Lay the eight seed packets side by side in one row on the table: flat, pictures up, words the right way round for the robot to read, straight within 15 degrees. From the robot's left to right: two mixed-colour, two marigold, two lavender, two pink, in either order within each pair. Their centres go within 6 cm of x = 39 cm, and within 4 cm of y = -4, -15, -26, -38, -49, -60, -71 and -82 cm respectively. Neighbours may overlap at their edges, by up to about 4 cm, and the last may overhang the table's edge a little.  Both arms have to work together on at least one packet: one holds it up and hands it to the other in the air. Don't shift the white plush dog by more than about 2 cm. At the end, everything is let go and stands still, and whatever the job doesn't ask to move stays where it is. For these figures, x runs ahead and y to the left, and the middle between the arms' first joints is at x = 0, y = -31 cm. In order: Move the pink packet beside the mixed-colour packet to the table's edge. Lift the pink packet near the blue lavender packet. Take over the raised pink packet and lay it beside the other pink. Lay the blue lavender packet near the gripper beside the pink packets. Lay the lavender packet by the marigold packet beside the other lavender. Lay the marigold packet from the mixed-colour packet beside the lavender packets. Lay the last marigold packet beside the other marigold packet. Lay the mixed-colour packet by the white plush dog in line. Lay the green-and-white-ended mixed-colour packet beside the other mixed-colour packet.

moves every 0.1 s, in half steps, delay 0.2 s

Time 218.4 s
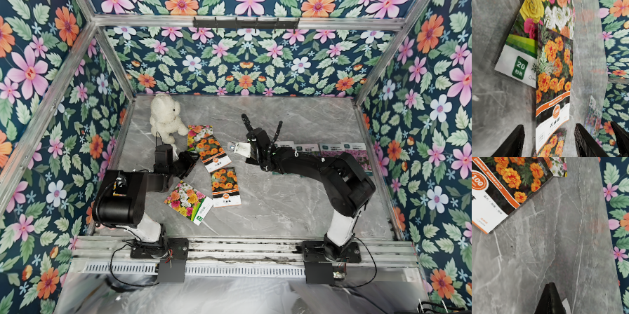C560 R507714388464570562522442578000 L459725377548557566550420533049

R389568513436488530500
R418586497443490523500
R464584474454492511500
R485566472468494505500
R496542475479496502500
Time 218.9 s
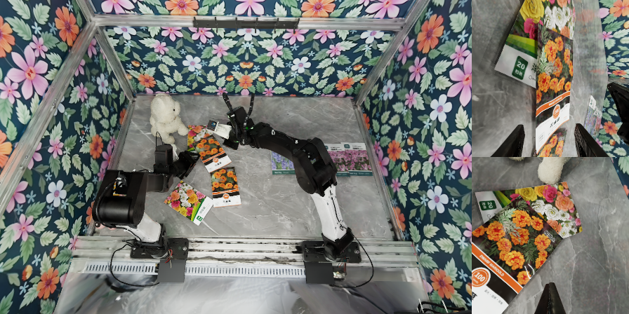C560 R482720399444575536526475593000 L459725377548557566550420533049

R497528483486498500500
R498528484489498500500
R498528487490500499500
R500526489490500499500
R500524492491500497500
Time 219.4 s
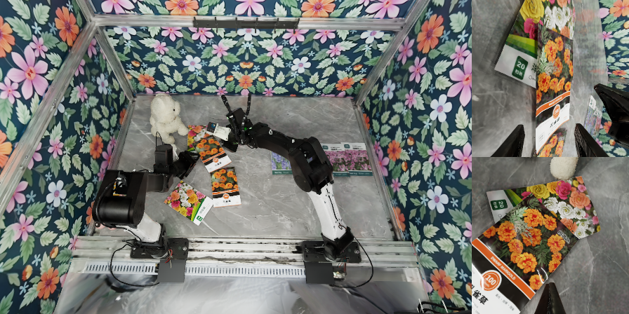C560 R482722397442576531525481595000 L459725377548557566550420533049

R501518493
R500506497
hold
R499494501
R499494501
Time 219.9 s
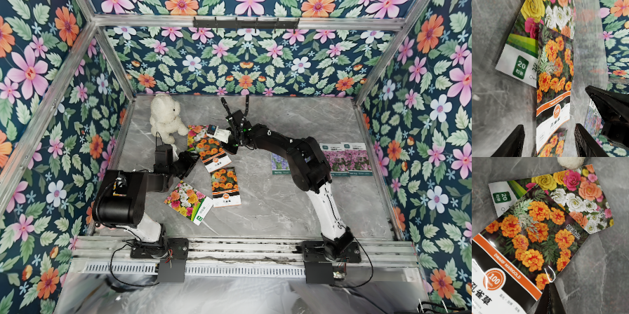C560 R482726396443578528525485595000 L459725377548558566550420534049

R499494501
R499494501
R499496501
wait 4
R497524500 L500502503
R496550499 L500506506500502500500
R496558499 L500508506
R500566497 L502506507
R503562497 L502504507
R501552499 L503502508507502498500
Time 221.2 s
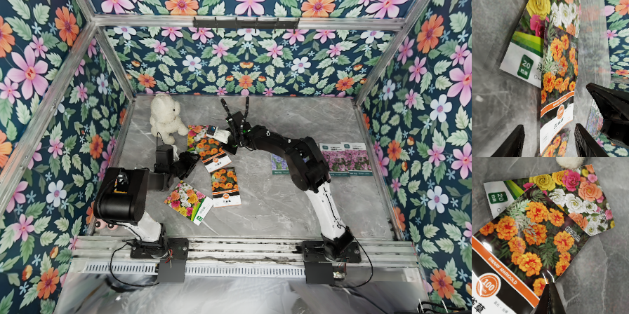C560 R481730396443577528525484595000 L459728377549559564550421535049

R500540500 L505500510507502498500
R501532499 L503498508508502500500
R504526498 L503498508506500500500
R506524497 L504498507506500500500
R504524496 L504500507
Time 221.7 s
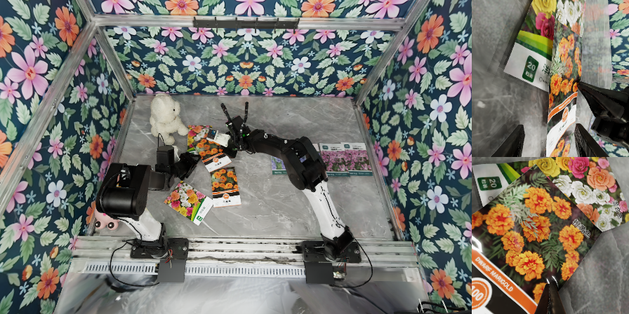C560 R481734397443577528526484595000 L459729377549559564550421535049

R505524494 L503500508
R505524494 L506502511
R505524494 L509504514
R505522494 L515502522
R507520493 L516500526
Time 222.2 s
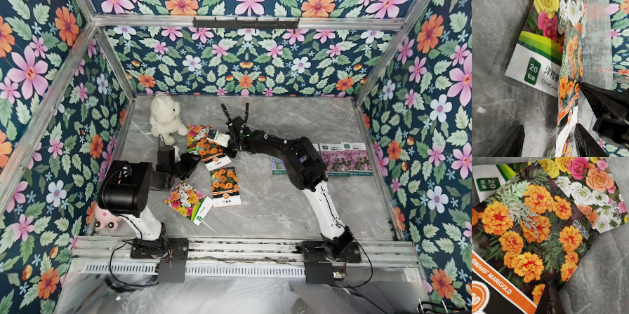C560 R481734397442576529526483595000 L460731378549559564550421534049

R508520494 L524500533
R508520494 L528498537
R508518494 L532498541
R507518493 L532496541
R507516493 L519498526499494499478
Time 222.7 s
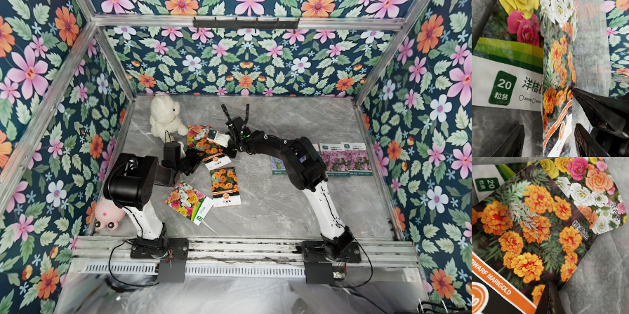C560 R481734397441575530526482595000 L466730385551557565551420531049

R507514493 L505498513497494500478
R507510493496500496500 L496494502497494500467
R507506493496500496500 L499484501499496499479
R511484491496500496500 L500466503500496497483
R514460488496500496500 L501460501500498497492
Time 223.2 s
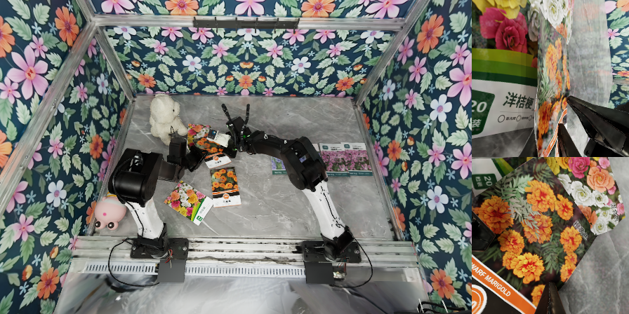C560 R481734398441575530526482595000 L468730388549558565551420532008

R525434485496500493500 L492456506497496500495
R532404486497500494500 L483444515
R538376486 L477420528
R534350493504498504500 L470402538
R520358502510498510500 L475420529
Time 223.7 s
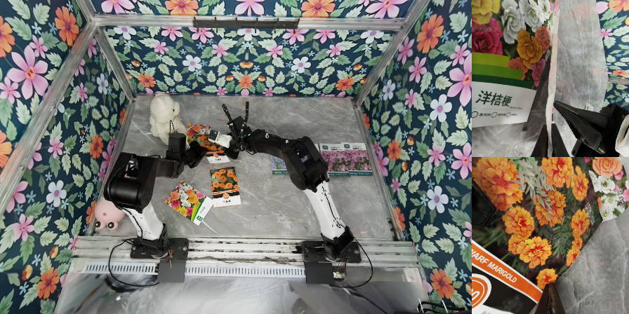C560 R485733394446581525526487596000 L468723390550559564551421534003

R507382507512496511500 L488454510
R495406506512496511500 L495492490
R490418507512496511500 L497504486
R486414512515496514500 L497496492
R485412513516496515500 L497494494
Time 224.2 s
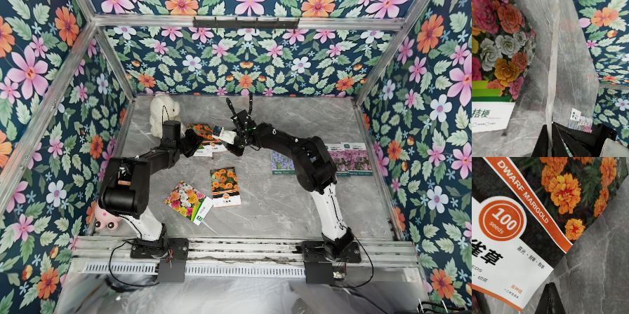C560 R489726393449582524526488596000 L465714395549558565550420533003

R485414513516496515500 L497492497
R486424515513496512500 L497492497
R489448512510498510500 L497494497
R495480509504500504500 L497498497
R500504503 L498504496
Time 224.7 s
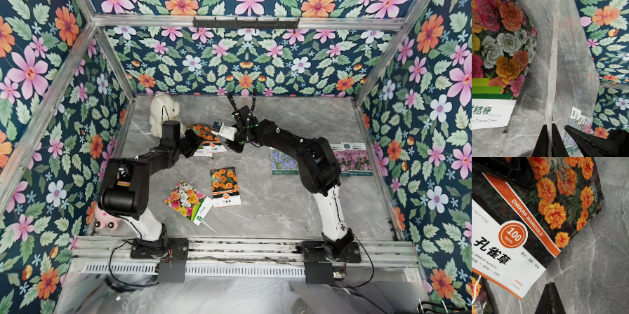C560 R487715394443577528525484595000 L465712394549557565550420533003

R501510501 L500506497
R501510501
R501510501
R501508501
R501508501
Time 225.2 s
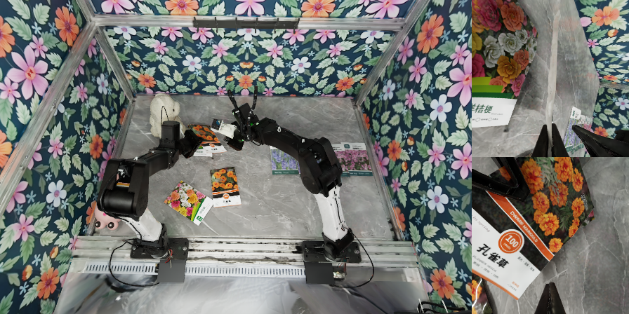C560 R487714395443577528525483595000 L465713394549558565550420533003

R501508501
R501508501
R500508500
R500508500
R502478483510500493514
R505448463521500484511
R510434416536502473520
R509418371547500467510
R509430344554500466517 L530490495500512500497
R512450352560502466512 L559480490500526500497
R524486366560508466518 L601482486500538500497
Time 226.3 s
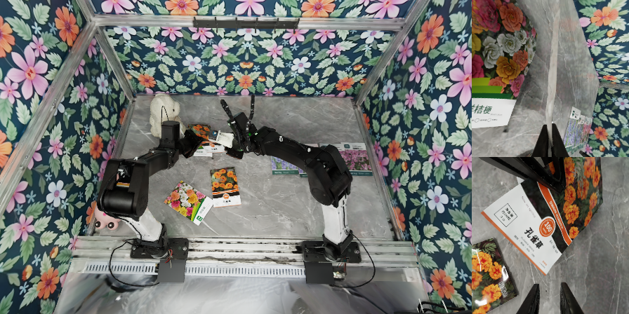C560 R489709380453580538520468592024 L465713394549557565550420533003

R531506373560512463512 L637482483500546500497
R533518377561516464517 L652494481500548500497
R530518380564516470512 L653510477496546502497
R532530387566518471506 L648514477494544503497
R533544394566518474500 L646510478496544502497
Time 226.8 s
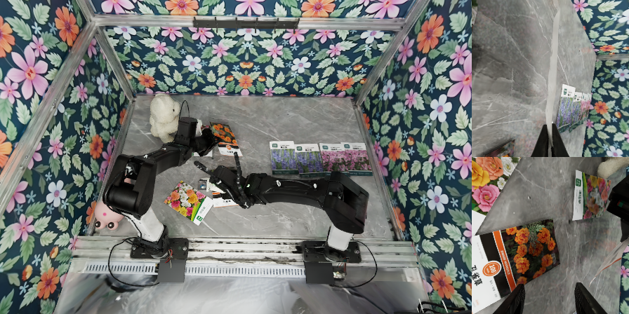C560 R489712342471572563499434575055 L490710390566556551556419516003

R533562430559518476500 L645516480497540500497
R541572459552518474500 L641528479496536502497
R539540493538516483500 L606552481496524502497
R530506509525514494500 L572564488496514502497
R519482509518508501500 L532560498499506501497
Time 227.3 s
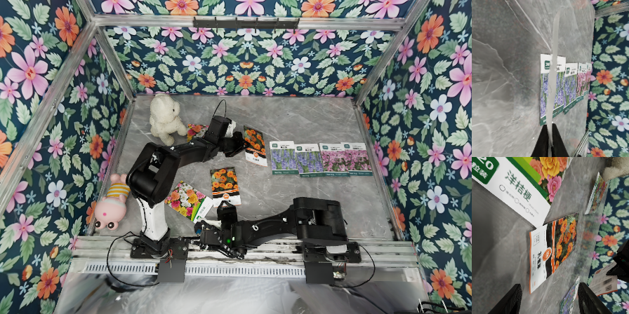C560 R492726325483555582488416553055 L519714386576557532559419502003

R513482507514506500500 L514548508
R513484504513504498500 L505536510501500499514
R511486502510502498500 L499536507501500499509
R508490500507502498500 L489552503499500501519
R507494498 L480564501499500501510
